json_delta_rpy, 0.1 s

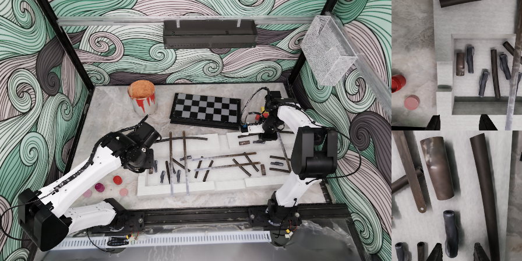R 321 -298 87, 8 8 -99, 100 -6 7, 28. L 183 198 156, 28 1 -96, 5 -100 0, 36. Camera -180 21 918, 55 -3 -83, -4 -100 1

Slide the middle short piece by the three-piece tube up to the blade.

{"right": {"position": {"x": -0.8, "y": 0.0, "z": -2.7}, "rotation": {"roll": 0.0, "pitch": 0.4, "yaw": 0.1}, "grip": 0.30}, "left": {"grip": 0.39}}
